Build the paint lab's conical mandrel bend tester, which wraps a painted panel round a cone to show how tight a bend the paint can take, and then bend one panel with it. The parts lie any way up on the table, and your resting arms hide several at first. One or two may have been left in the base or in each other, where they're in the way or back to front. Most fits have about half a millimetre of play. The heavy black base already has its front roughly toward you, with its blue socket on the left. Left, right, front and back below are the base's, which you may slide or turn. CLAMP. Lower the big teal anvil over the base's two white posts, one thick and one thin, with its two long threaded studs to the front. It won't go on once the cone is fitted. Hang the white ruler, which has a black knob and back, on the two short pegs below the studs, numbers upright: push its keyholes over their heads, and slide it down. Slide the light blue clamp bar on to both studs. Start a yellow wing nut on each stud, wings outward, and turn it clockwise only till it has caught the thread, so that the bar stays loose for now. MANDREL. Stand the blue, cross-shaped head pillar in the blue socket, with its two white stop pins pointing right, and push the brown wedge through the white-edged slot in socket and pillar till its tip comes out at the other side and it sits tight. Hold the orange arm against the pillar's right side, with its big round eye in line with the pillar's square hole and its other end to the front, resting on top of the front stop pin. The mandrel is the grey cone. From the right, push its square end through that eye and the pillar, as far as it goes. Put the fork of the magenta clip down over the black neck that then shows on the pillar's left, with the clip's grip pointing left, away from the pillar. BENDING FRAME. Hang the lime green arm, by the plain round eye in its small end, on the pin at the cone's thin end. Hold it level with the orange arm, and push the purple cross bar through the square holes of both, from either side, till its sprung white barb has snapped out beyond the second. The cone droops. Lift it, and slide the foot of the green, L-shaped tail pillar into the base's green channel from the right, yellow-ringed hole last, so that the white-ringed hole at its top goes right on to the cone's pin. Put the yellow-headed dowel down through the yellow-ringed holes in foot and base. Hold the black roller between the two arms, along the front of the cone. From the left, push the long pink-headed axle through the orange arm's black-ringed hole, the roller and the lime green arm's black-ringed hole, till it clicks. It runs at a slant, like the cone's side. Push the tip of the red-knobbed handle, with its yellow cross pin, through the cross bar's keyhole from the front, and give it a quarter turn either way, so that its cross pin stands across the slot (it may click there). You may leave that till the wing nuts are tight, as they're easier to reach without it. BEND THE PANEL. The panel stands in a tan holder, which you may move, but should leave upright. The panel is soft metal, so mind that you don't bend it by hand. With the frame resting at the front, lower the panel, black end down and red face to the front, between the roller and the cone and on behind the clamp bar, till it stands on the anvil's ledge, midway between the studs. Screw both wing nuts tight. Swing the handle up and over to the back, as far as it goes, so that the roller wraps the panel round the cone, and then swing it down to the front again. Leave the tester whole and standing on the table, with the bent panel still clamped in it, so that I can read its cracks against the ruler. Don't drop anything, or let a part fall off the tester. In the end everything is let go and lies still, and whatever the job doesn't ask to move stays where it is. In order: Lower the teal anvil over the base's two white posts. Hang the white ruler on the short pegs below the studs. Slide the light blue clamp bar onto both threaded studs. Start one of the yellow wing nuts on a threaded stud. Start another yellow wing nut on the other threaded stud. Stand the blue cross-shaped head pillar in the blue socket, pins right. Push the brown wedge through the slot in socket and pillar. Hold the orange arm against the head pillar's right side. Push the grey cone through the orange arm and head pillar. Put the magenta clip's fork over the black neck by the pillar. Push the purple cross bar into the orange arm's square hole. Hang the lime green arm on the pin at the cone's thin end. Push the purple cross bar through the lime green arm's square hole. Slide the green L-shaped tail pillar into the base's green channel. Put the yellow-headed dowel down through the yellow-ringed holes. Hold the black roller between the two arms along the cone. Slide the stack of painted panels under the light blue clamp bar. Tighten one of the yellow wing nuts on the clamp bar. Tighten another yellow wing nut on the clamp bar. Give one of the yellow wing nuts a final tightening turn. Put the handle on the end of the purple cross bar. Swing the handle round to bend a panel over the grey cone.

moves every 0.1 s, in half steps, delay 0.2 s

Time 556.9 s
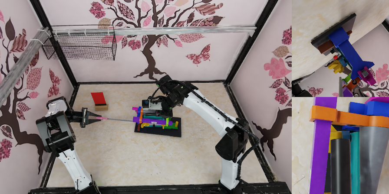C551 R514674368463591519503481598015 L434693372586547520511444582016

R494512517 L529460511496496488490
R490512520499500502490 L529462511496496491490
R492514516 L528466508496498491490
R494516510 L525472506500498493490
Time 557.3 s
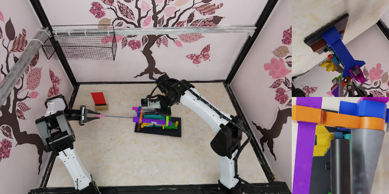C551 R513677372464592517503482598015 L433691375587545522507446584016

R493518507 L520476505501496494490
R494524506 L521484504500496493490
R496530502 L522488502501498494490
R499526502498500499490 L523490500503498495490
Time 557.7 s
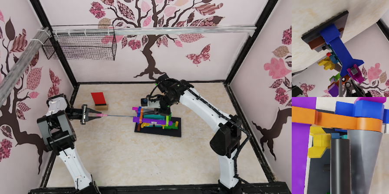C551 R513679373464592517503483598015 L434690375587544521506448585016

R498514503 L522490499503498495490
R495504504 L519486500503498495490
R495500504 L516480500506498494490
R498502503 L516480500506498494490
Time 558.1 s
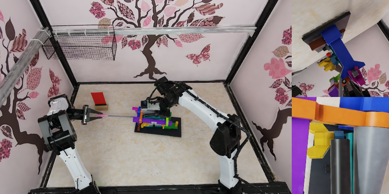C551 R513682373465592516503484599015 L435691375587544520506450586016

L516480500506498494490
L516480500506498494490
L513482501505498496490
L509484501
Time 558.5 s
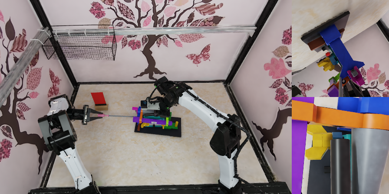C551 R513682373465592517503483599015 L436691375588543521505449586016

L509488501
L507492500
L507496500
L507496500
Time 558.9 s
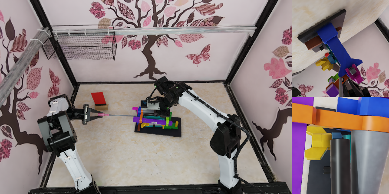C551 R513682373465592517503483599015 L436690376587543522505447584016

L507496500
L506496501
L504496500
L506496501
L507496500
L506496501
L504496500
L504496500
R496502500 L499496502
R493504500500502504490 L495496504501502498490
R490506496 L496494502500502496490
R491508495499500502490 L498490503499500495490
R489500495 L499500502
R484494500 L491512504
